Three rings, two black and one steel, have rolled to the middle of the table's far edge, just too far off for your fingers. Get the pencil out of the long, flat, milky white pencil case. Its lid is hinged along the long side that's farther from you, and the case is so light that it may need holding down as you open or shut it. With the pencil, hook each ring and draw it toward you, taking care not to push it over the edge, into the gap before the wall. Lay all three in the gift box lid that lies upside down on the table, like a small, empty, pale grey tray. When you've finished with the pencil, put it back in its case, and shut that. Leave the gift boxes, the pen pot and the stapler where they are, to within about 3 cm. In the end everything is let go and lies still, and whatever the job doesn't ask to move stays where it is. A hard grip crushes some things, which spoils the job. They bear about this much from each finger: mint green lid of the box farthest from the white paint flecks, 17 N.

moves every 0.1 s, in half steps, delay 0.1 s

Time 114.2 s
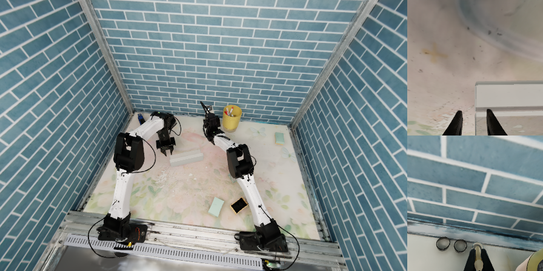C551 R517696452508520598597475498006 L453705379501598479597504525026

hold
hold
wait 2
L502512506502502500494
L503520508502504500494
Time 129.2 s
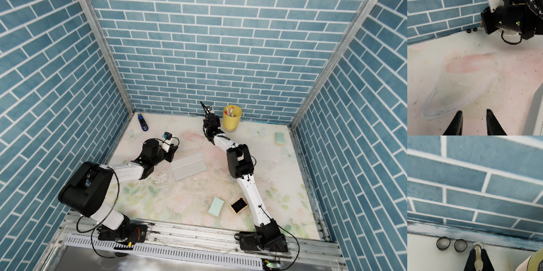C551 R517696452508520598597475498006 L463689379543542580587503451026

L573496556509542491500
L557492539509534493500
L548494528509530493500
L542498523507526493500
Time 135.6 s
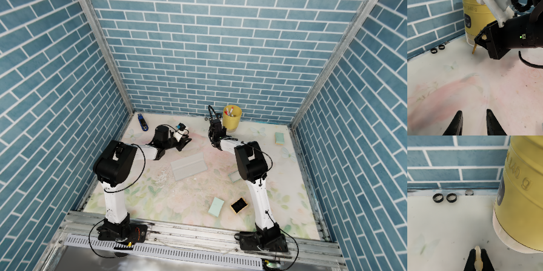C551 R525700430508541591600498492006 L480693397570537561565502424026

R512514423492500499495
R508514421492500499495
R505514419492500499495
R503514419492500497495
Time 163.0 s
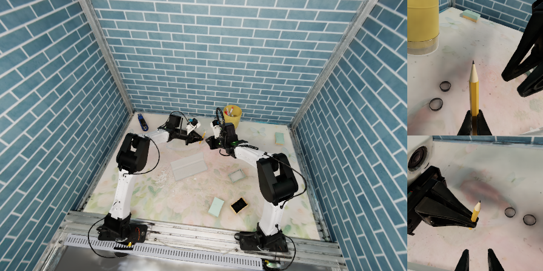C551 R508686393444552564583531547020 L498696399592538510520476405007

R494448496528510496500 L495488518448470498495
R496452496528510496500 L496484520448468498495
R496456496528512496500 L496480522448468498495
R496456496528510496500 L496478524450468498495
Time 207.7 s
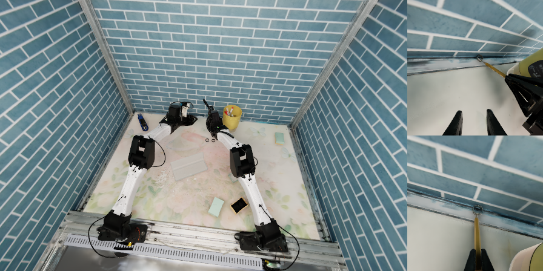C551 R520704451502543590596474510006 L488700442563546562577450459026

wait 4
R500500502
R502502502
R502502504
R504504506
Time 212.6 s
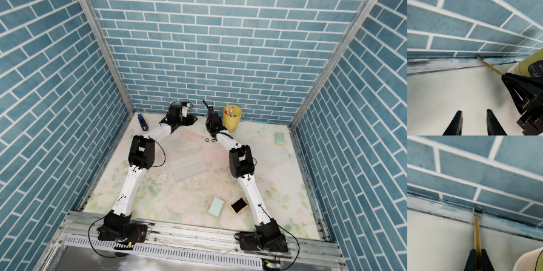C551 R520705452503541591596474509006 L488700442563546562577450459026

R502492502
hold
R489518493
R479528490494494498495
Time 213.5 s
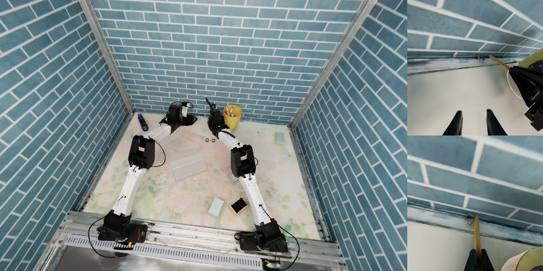C551 R523702454505539592596474506006 L488700442563546562577450459026

R490510497
R494506498
hold
hold
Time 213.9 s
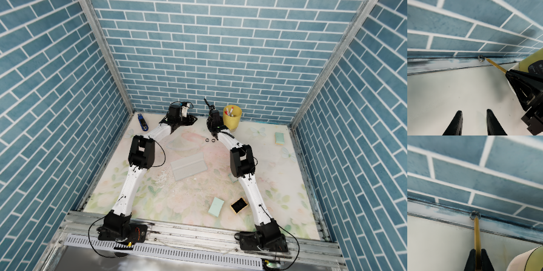C551 R522703453504540592596474507006 L488700442563546562577450459026

hold
hold
R502508504502500500495
R503516508506500500495
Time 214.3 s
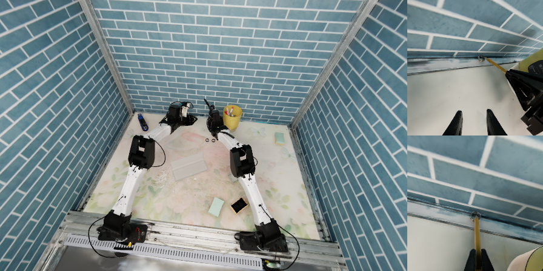C551 R521703453504540592596474507006 L488700442563546562577450459026

R503522510508500499495
R505532510508500497495
R505534508
R502538506
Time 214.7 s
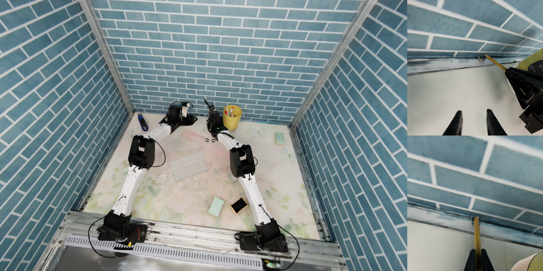C551 R521702454503535594596474506006 L488700442563546562577450459026

R500542504
R496546504496498498495
R490546503496498496495
R484540505
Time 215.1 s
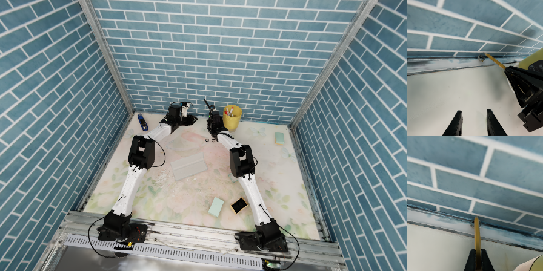C551 R521702455503533594596474506006 L488700442563546562577450459026

R480536504496496498495
R480536502494496498495
R486542497492498497495
R492548497490498497495
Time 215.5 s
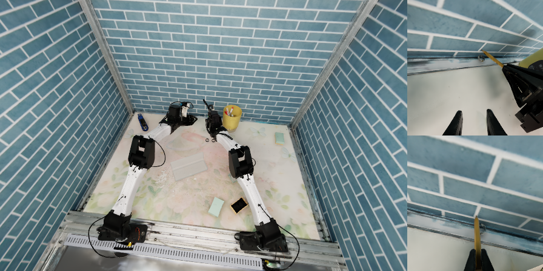C551 R518701456501531595597475507006 L488700442563546562577450459026

R500542494490498495495
R503532492490498495495
R507522489486498495495
R511512485484498497495
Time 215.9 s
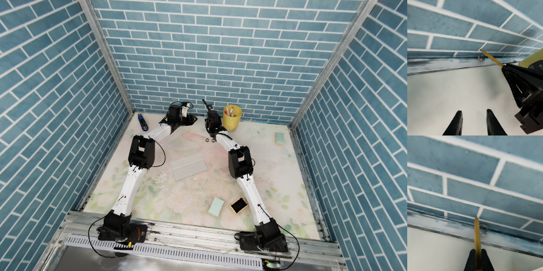C551 R517701456500532595596474508006 L488700442563546562577450459026

R514500481482498497495
R518490480480498498495
R519480484484500499495
R517482487488500501495
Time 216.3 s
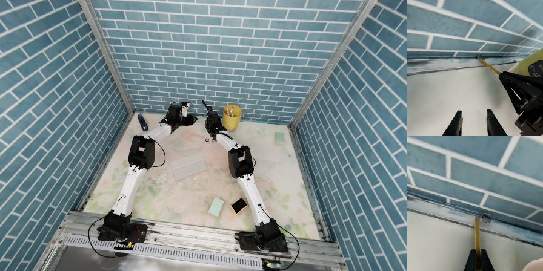C551 R517705453499540592596474513006 L488700442563546562577450459026

R515488489492500501495
R519496488492502501495
R519502492494502502495
R518502497
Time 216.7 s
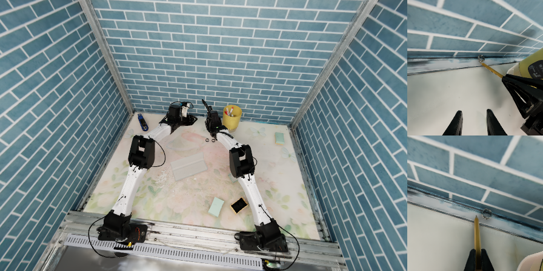C551 R517704451498543590595474515006 L488700442563546562577450459026

R518498499
R516498501
R516498501
R516498501
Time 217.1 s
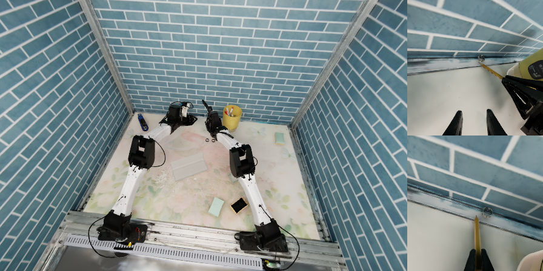C551 R517705451498543590595474515006 L488700442563546562577450459026

R516498501
R516498501
R516498499
R514498499
R510498499
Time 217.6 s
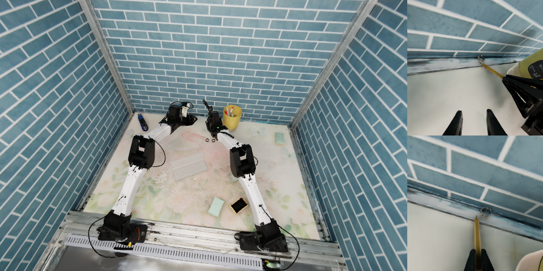C551 R519705451498543590596475515006 L488700442563546562577450459026

R504498498
R498496498
R496498498
R496498498
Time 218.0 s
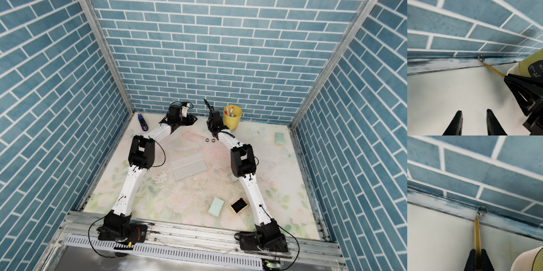C551 R520705451498544590596475514006 L488700442563546562577450459026

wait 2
R496496496501500488495
R494494495500500480495
R498494496502500472495
R494494496501500468495
R496496496502498476495
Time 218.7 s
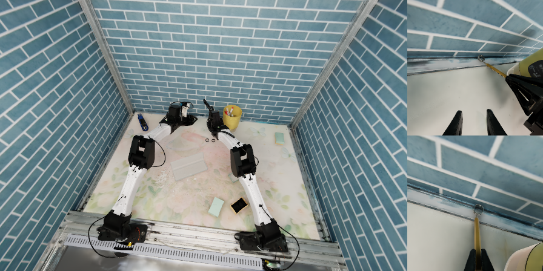C551 R521704451502545589594469513006 L488700442563546562577450459026

R498500500503498484495
R504508502501498490495
R508510501501500492495
R508510503502500494495
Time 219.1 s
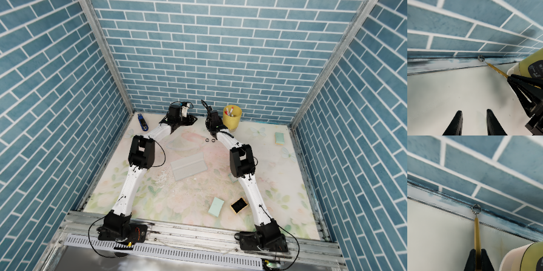C551 R521704450504545589592463514006 L488700442563546562577450459026

R506508504504500496495
R504506504
R502506504
R500506504
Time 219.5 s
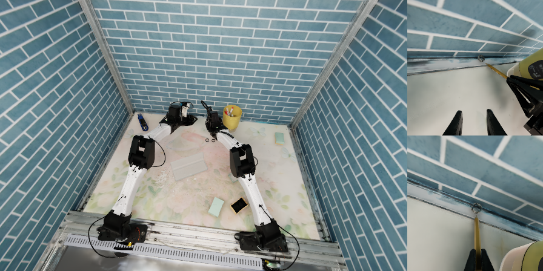C551 R521705450505545589592462514006 L488700442563546562577450459026

R500506502
R500506502
R500504502
hold
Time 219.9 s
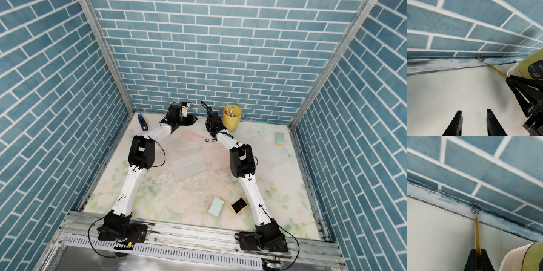C551 R521705450505544590591461514006 L488700442563546562577450459026

hold
hold
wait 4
R500504500
R498506502
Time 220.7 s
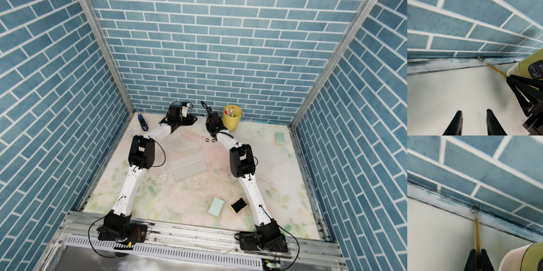C551 R521705450505543590591461514006 L488700442563546562577450459026

R496508502
R496510504
R499510508
R499512510
R499522510
R500536506492500497495
R502546502490500495495
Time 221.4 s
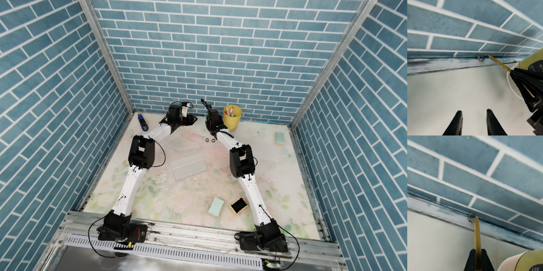C551 R520700452505539592592461512006 L488700442563546562577450459026

R504548498488498495495
R504546496488498497495
R502540496490498497495
R500538496492498499495
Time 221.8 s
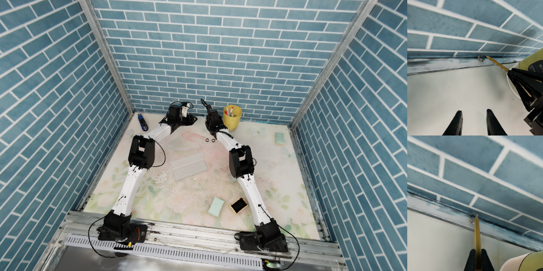C551 R520701453505540591591461512006 L488700442563546562577450459026

R500538496492498499495
R500538496492498499495
R500536496492498499495
R500530496494500498495
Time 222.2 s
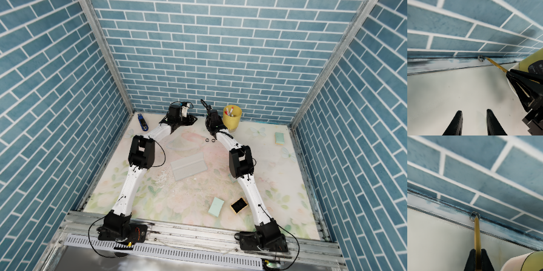C551 R520702453505541591591461513006 L488700442563546562577450459026

R500512498
R500506498
R500506498
R500506498
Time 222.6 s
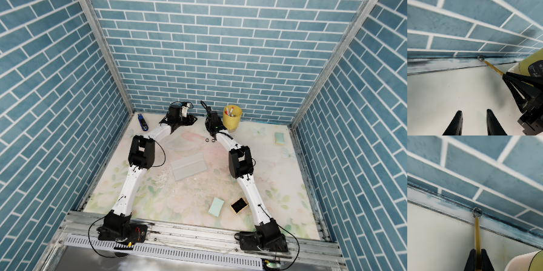C551 R520705452505543590591460514006 L488700442563546562577450459026

R500506498
R500506498
R500506498
R500506498
R500506498
R500504498
R500504500
R502494500
R502484498
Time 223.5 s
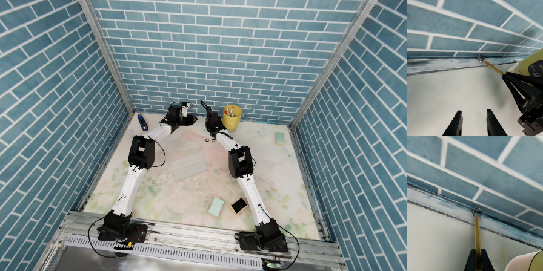C551 R520705452505543590591460514006 L488700442563546562577450459026

R501484492
R499486488
R501492486498500500495
R503498482
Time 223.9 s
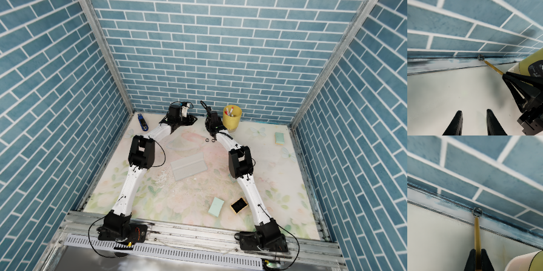C551 R520705452505542591591460514006 L488700442563546562577450459026

R503498484
R503502484
R503508486494500498495
R503508486492500499495
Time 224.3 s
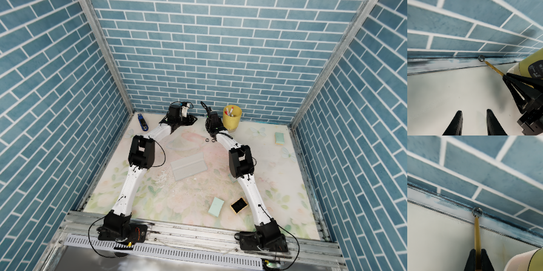C551 R520706452505541591591460513006 L488700442563546562577450459026

R505508488492500499495
R505510492492500499495
R504512494492500499495
R502512496492500499495
R502510498492500499495
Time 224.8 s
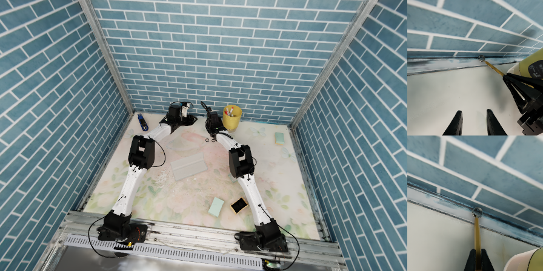C551 R521706452505541591591460513006 L488700442563546562577450459026

R502510502
R502510500
R500512498
R500512494
